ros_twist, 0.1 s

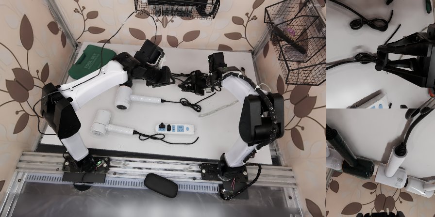R 358 -115 139, 17 74 -64, -96 -1 -27, 27. L 326 -42 213, 26 -60 -76, -16 -80 58, 38. Camera -131 -35 833, 47 2 -88, 5 -100 1

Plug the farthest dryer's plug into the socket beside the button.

right_twist: {linear: {x: -0.023, y: 0.013, z: -0.002}, angular: {x: 0.05, y: 0.06, z: 0.05}}
right_gripper: {position: 0.016}
left_twist: {linear: {x: 0.000, y: 0.000, z: 0.000}, angular: {x: 0.00, y: 0.00, z: 0.00}}
left_gripper: {position: 0.038}
